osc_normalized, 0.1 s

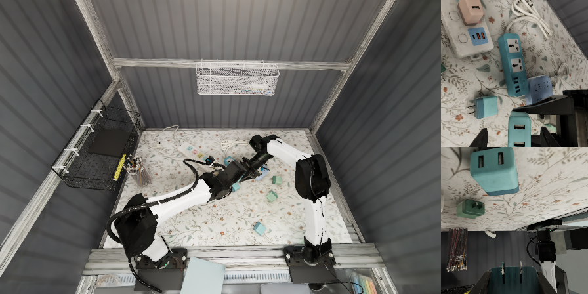R 318 -28 122, -37 70 -60, -90 -43 6, 39. L 302 24 177, 69 -19 -70, 38 -72 58, 47. Camera -112 80 887, 63 -2 -78, -2 -100 1

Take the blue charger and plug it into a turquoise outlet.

[0.000, 0.000, 0.000, 0.000, 0.000, 0.000, 1.00, 0.000, 0.000, 0.000, 0.000, 0.000, 0.000, 0.01]
